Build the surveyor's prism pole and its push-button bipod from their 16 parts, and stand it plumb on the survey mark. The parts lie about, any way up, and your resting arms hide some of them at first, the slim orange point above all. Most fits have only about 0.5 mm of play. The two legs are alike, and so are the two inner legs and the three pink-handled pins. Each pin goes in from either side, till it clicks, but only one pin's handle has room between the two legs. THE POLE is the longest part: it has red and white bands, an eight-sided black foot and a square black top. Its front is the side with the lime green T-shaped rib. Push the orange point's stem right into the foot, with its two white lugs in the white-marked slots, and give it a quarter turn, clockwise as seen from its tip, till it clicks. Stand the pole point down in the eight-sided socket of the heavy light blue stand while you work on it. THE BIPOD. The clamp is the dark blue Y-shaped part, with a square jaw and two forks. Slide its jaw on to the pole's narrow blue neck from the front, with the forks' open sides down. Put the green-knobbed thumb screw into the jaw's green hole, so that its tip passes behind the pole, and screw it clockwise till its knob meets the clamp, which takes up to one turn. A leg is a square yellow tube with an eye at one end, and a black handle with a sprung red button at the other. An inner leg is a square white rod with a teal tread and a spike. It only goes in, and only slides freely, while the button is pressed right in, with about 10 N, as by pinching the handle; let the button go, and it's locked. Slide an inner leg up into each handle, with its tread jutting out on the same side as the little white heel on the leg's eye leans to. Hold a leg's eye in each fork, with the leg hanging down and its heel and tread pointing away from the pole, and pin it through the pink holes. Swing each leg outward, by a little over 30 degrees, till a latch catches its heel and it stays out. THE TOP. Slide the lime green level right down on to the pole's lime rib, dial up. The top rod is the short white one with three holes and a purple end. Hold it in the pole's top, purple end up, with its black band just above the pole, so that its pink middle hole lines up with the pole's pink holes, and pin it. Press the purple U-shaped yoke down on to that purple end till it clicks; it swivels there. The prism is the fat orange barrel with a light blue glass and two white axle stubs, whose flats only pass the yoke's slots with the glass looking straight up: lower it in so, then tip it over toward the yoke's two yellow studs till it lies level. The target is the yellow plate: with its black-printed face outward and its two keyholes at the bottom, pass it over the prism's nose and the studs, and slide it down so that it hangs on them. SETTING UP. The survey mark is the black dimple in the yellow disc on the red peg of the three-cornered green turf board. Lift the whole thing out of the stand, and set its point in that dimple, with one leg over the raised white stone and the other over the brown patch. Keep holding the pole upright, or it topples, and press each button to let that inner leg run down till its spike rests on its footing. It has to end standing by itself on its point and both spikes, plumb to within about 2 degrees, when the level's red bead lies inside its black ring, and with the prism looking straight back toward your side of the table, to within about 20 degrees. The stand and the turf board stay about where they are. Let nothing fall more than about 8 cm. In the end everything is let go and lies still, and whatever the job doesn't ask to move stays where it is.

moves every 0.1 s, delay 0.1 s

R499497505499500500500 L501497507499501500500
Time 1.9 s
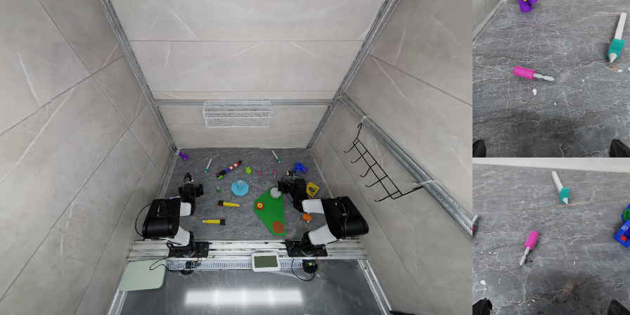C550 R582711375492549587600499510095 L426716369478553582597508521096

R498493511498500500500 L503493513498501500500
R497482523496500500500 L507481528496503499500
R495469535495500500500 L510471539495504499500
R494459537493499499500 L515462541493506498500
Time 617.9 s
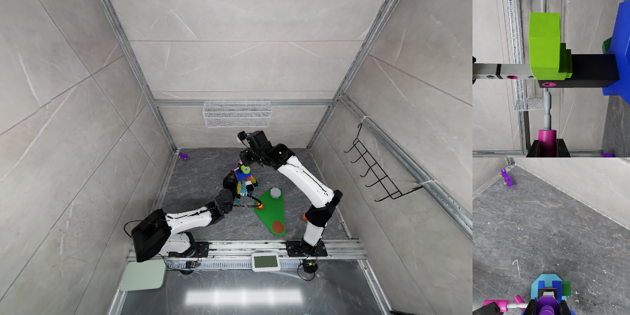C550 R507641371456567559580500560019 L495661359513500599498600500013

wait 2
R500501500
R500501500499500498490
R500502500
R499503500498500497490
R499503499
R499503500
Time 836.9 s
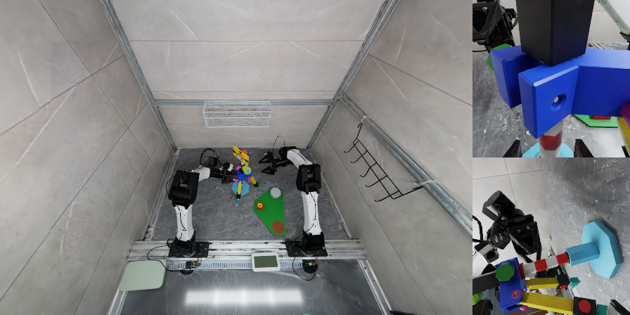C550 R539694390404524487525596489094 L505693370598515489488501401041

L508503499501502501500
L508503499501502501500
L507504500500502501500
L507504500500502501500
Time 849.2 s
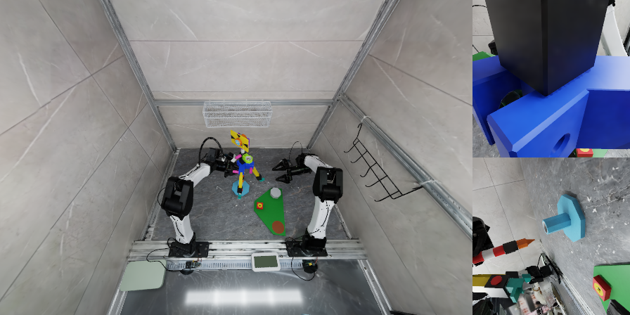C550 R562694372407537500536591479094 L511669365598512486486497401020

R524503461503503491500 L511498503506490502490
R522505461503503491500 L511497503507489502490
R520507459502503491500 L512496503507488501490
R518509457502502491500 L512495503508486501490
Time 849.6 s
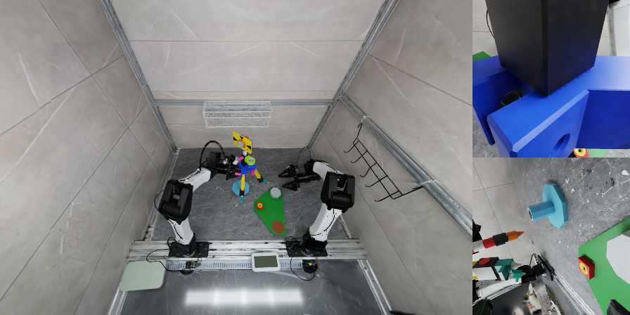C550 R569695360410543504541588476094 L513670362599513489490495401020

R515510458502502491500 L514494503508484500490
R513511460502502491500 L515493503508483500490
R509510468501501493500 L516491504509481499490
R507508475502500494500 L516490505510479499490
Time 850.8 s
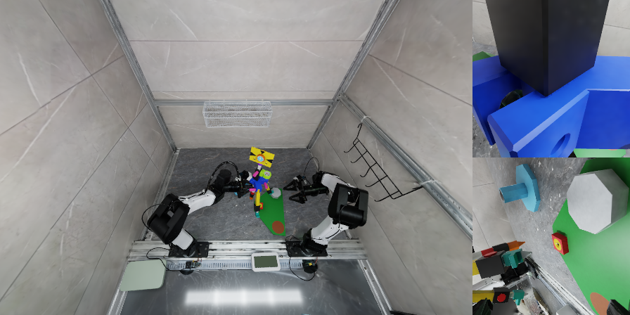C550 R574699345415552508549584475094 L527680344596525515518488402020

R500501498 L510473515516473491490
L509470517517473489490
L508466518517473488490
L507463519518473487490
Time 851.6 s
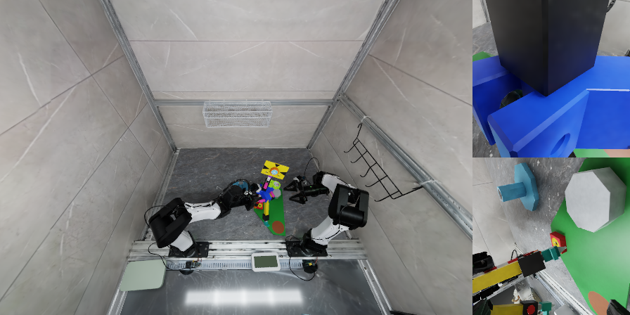C550 R574699345415553508550583476094 L535688336588533534538495408020

L504460522515477483490
L504462522515477483490
L501463524514479483490
L500464523513480484490
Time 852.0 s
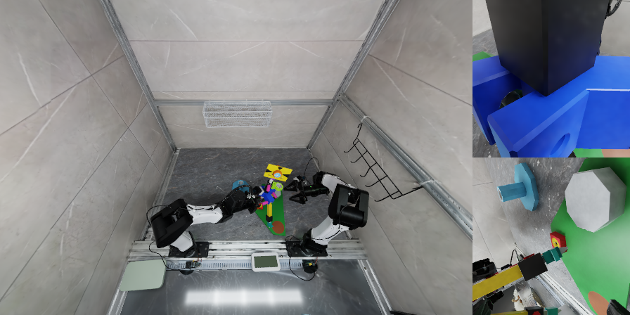C550 R574699345415553508550583476094 L537689334585532541544498410020

L500463522513480483490
L501460522513482483490
L501461521512482482490
L501461521512482482490
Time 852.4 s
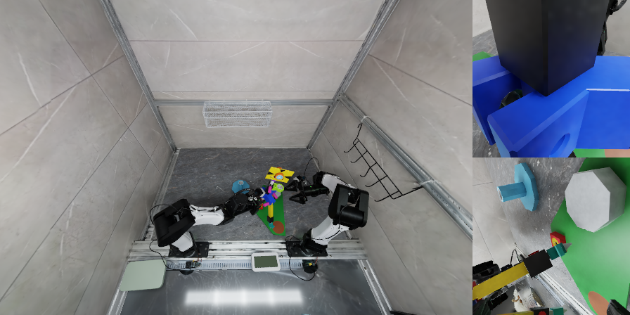C550 R574699345415553508550583476094 L538690333583532545547499412020

L501461521512482482490
L500460521512483482490
L499459523512484482490
L498457524512485481490
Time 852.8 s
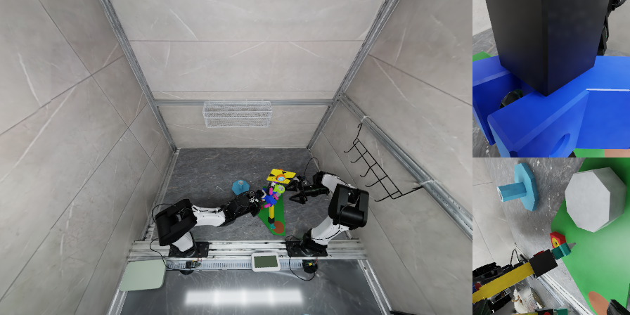C550 R574699345415553508550583476094 L539691333582533547549500413020

L498457523512485481490
L498457523512485482490
L498457523512485482490
L498458521511486482490
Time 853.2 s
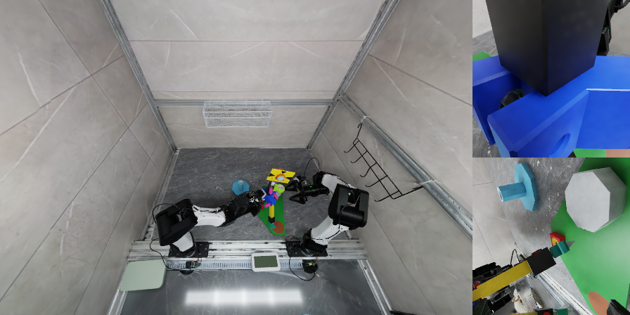C550 R574699345415553508550583476094 L538691334581532549552500414020

L498458519511488482490
L498458517511490483490
L499459514510492484490
L500462512509494486490
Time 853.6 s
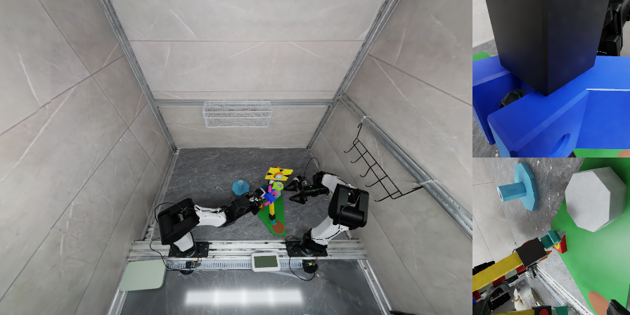C550 R574699345415553508550583476094 L538689336579527555557501418020

L501467508508495488490
L501472505506497489490
L502477503505499491490
L502482501504500493490
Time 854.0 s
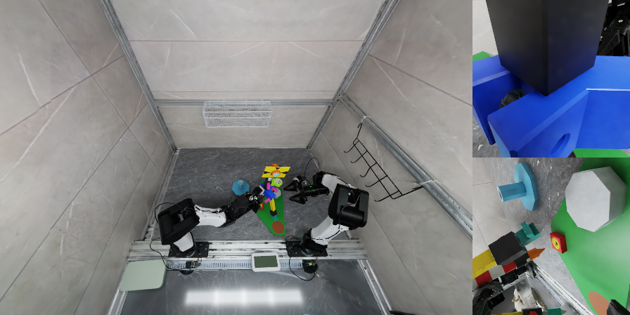C550 R574699345415553508550583476094 L538684339578519560561501421020

L502487500502501495490
L501493500501501497490
L501497499
L501498499
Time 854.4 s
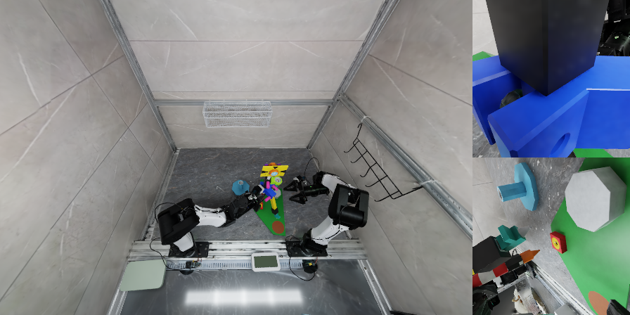C550 R574699345415553508550583476094 L538681339578514561561500421020

hold
hold
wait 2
L500501500
L499502501500500501490
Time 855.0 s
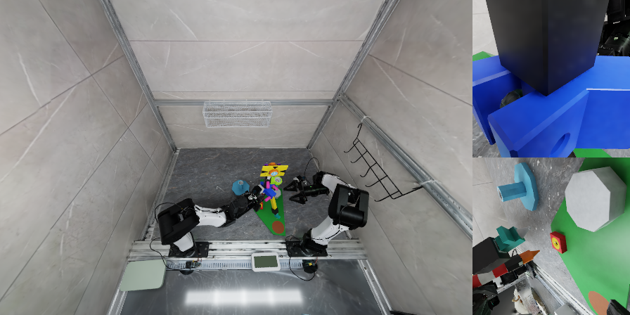C550 R574699345415553508550583476094 L538681339579514560561500421020

L499504501
L499507501
L499509501
L499511501
L499514501
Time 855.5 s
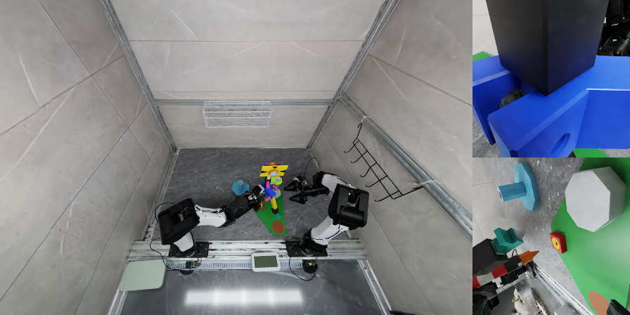C550 R574699345415553508550583476094 L538681339579513560561500421020

L499515501
L499515500
L499513500
L499512500
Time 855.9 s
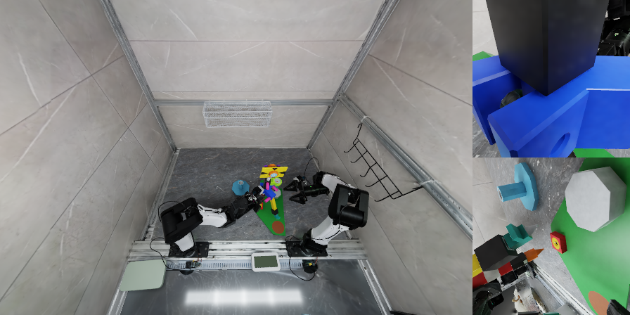C550 R574699345415553508550583476094 L538684339579514560561500421020

L500512500500500500490
L500512500
L499512500
L499510500
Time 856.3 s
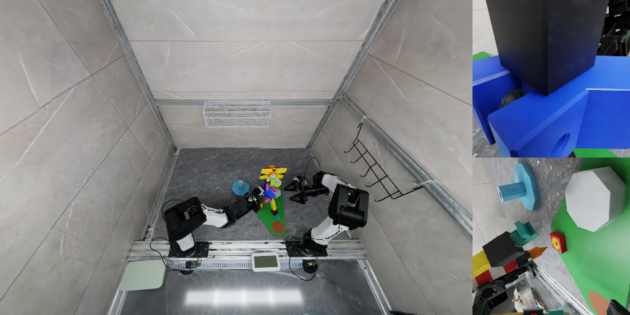C550 R574699345415553508550583476094 L538686339579514560561500421020

L499508500
L499506500
L499507500
L499507500
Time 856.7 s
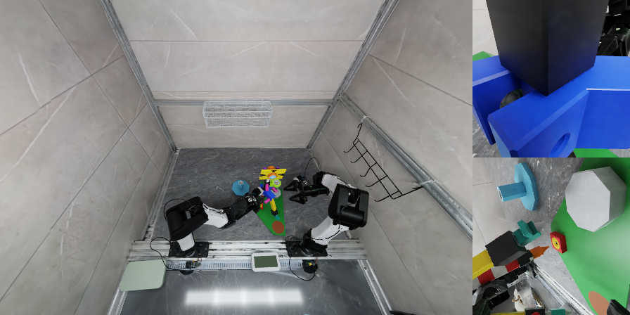C550 R574699345415553508550583476094 L539686339579513560561500420020

L499508500
L499508500
L499506500
L499503500
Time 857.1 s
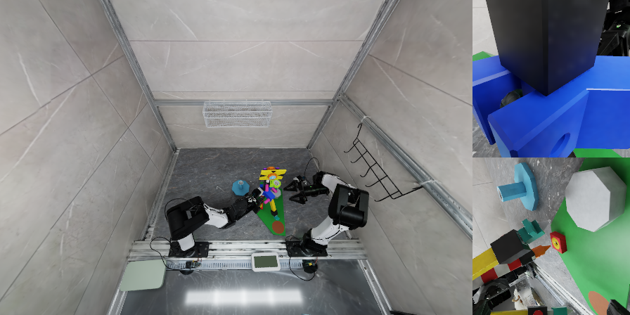C550 R574699345415553508550583476094 L538688339579514560561500420020

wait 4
L500501500
L500502500
L500503500
L500504500
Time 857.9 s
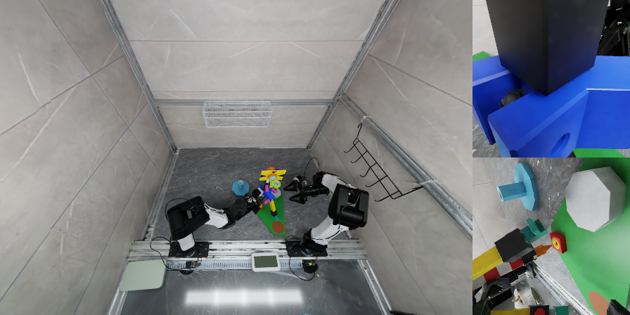C550 R574699345415553508550583476094 L538689339579514560561500420020

L500504500
L500504500
L500503500
L500502500
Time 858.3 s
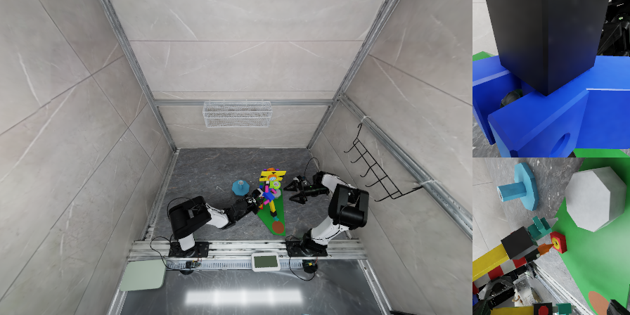C550 R574699345415553508550583476094 L538690339579515560561500420020

L500502501
L501502501
L501502500
L500502500
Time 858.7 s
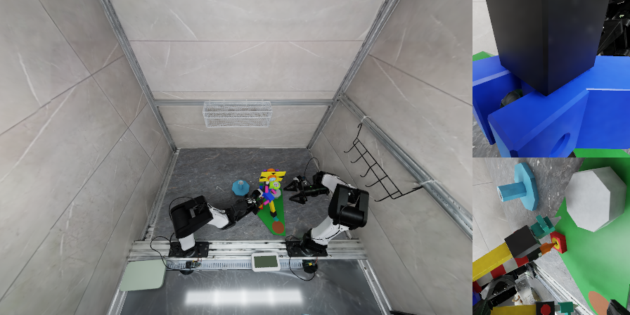C550 R574699345415553508550583476094 L538691339579515560561500420020

L500501500
L500502500
L500503500
L500504500
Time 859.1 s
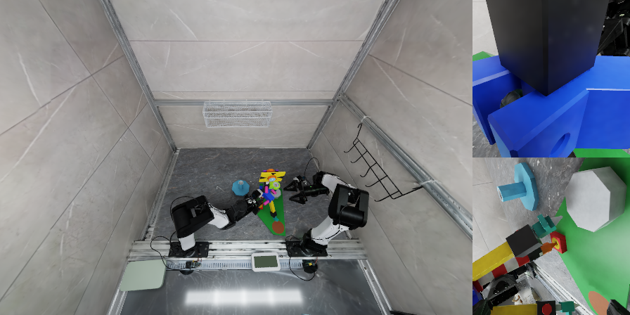C550 R574699345415553508550583476094 L538692339579514560561500420020

L500503500
L500503500
L499503500
L499504500
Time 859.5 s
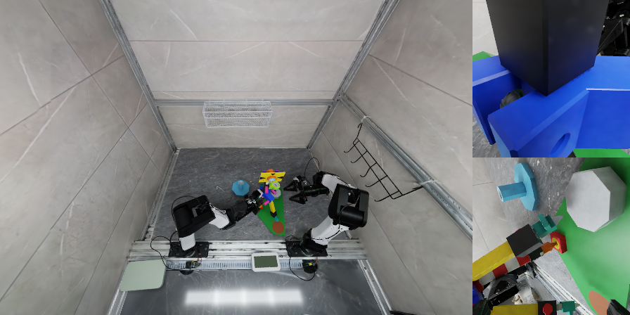C550 R574699345415553508550583476094 L538692339579513560561500420020

L499504500
L500503500
L500503500
L500503500
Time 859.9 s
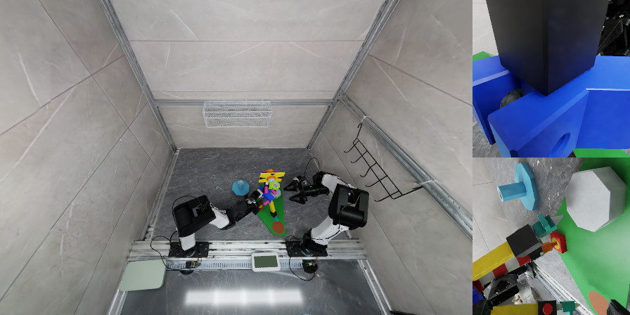C550 R574699345415553508550583476094 L538692339579513560561500420020

L500503500
L500503500
L500503500
L500503500
L500503500
L500503500
L500503500
L500503500
L500503500
L500503500
L500500500500500500490
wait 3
R499500501497500500500
R498499501495500499500
R495498503490500497460
R494496506486500494460
R492496509482500491473
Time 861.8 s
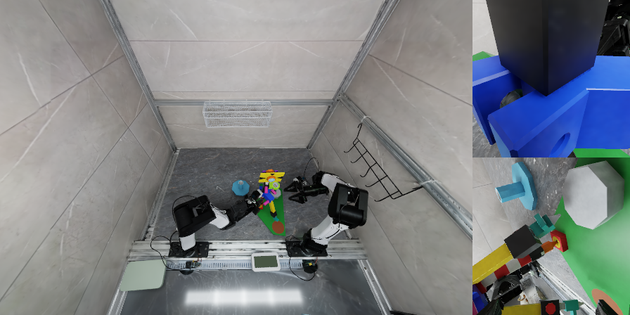C550 R573699345415553505549581468056 L538692339579513560561500420020

R491498508478501489493
R492500506476502488500
R493500505475503487500
R493500504476504485500
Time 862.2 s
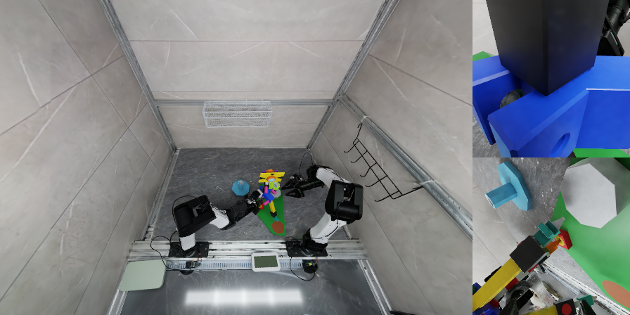C550 R570698348419558495554571455050 L538692339579513560561500420020

R493499504476504484500
R493498504477504483500
R494499505477505482500
R494499504478505481500
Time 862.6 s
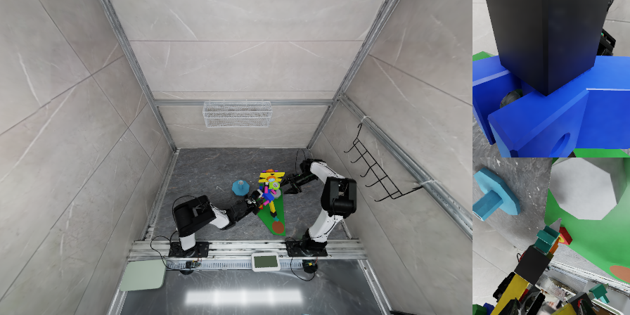C550 R566697351426565484559553439049 L538692339579513560561500420020

R495499503479506480500
R495499503480506479500
R496499502482506480500
R498499501486505482500
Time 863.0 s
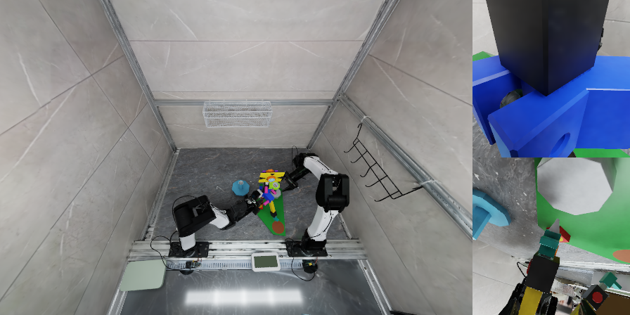C550 R563696354437573473563528427049 L538692339579513560561500420020

R500499500488505483500
R500499501489505484500
R500499502490504484500
R500499502491503486500
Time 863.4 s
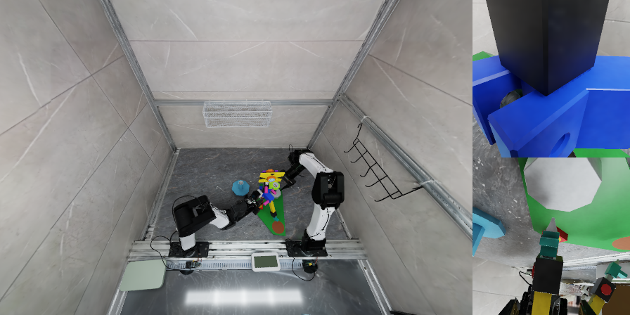C550 R561696355444576468561512422049 L538692339579513560561500420020

R500499500493502487500
R502499499495501490500
R503499498497500492500
R504499498499500494500
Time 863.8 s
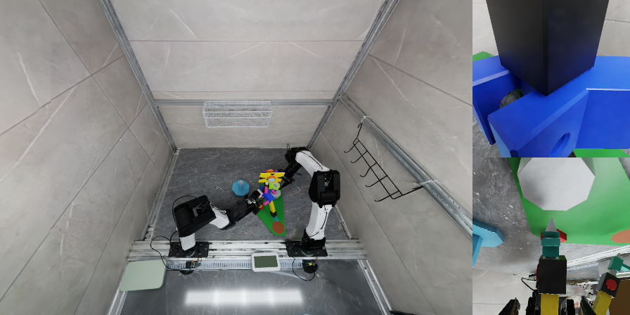C550 R560696356448578465560504420049 L538692339579513560561500420020

R504500499500499495500
R503500499500499495500
R503500499500498495500
R503499499500498496500
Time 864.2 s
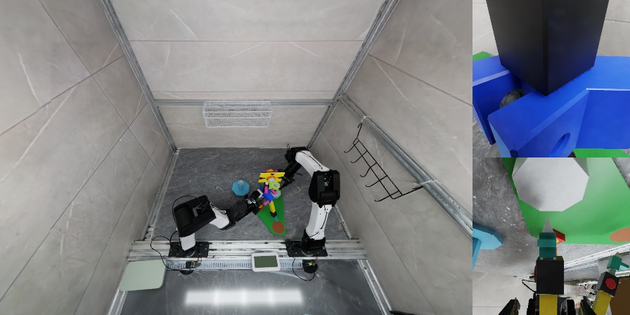C550 R561696355450579464559501419049 L538692339579513560561500420020

R502499500
hold
hold
hold
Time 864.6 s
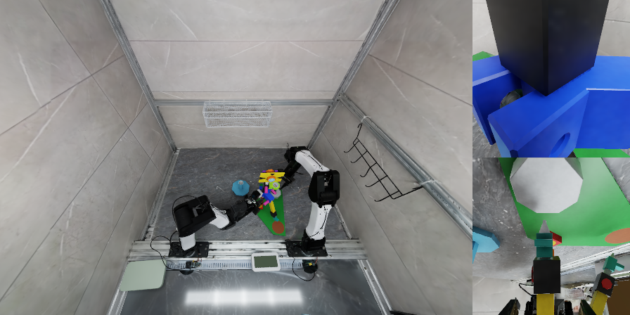C550 R561696355453580464560500420049 L538692339579513560561500420020

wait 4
R498502499
R497505498
R494509496
R492514494
R490516494
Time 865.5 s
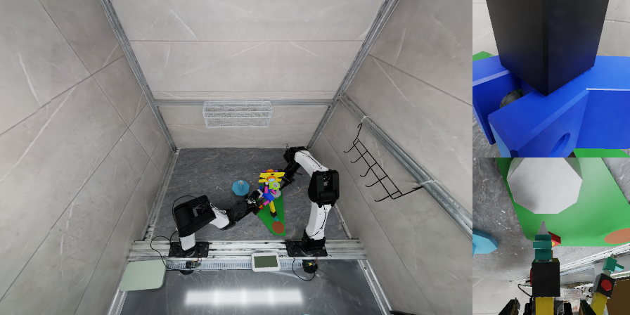C550 R560697354453580463561498421049 L538692339579513560561500420020

R490514496502501502500
R492509499503501502500
R492506500503501503500
R492504500503501503500
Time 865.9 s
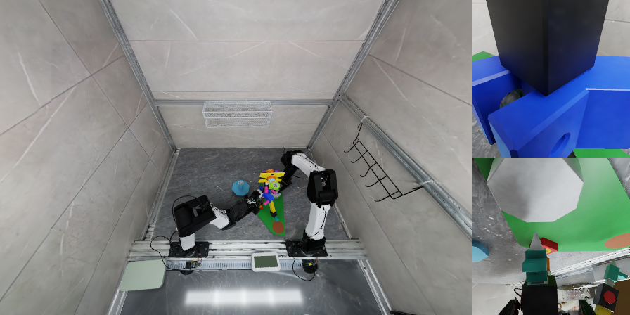C550 R558702352454580461561496421049 L538692339579513560561500420020

R491505498503501503500
R492505498502502503500
R492504498502502503500
R492503499503502504500
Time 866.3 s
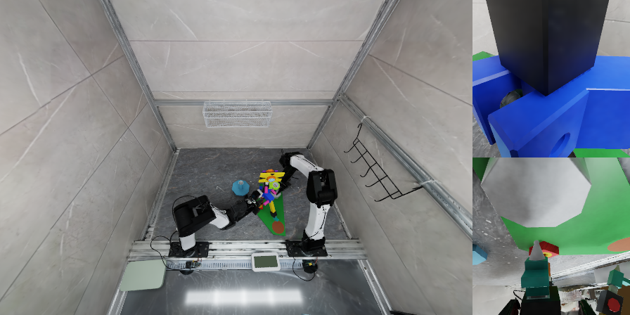C550 R557705351454580460562496421049 L538692339579513560561500420020

R493501499503501504500
R494499500503501503500
R495496501503501503500
R496496501503502503500
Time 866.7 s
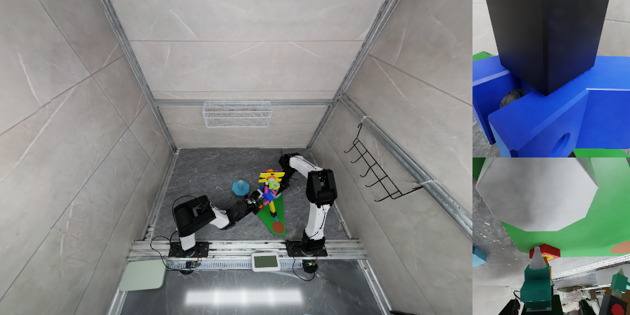C550 R556706351454579460562497421049 L538692339579513560561500420020

R496496500503502503500
R496496500503501503500
R497495500503501502500
R498495501503501502500
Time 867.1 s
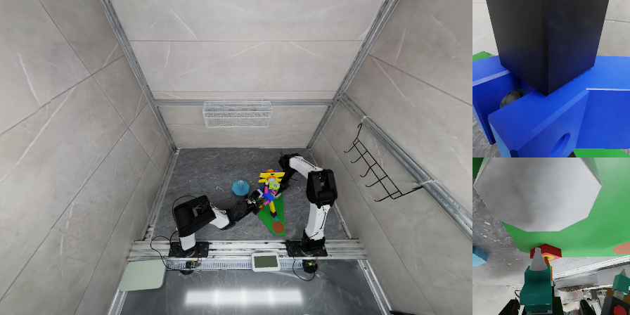C550 R555706351452579462561498421049 L538692339579513560561500420020

R499497501
hold
hold
hold
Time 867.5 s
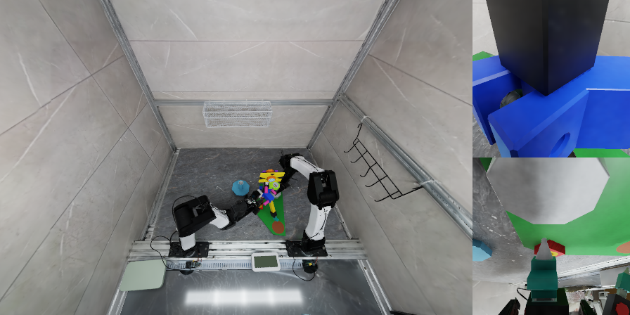C550 R555705351451579464560501420049 L538692339579513560561500420020

hold
R501501499499500500460
R501501499499500500460
R501501499499500500469
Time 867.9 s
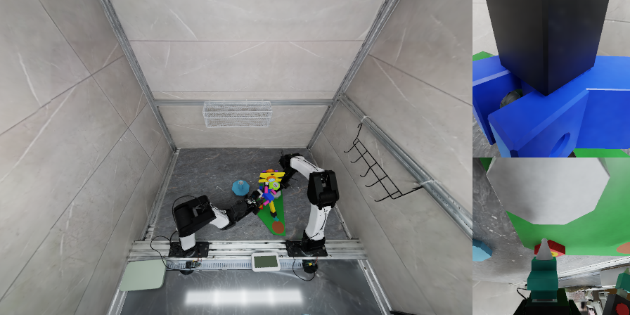C550 R555705351451579464560501420029 L538692339579513560561500421020

R501501500499500500474
R500501499499500500474
R500501499499500500474
R500500499
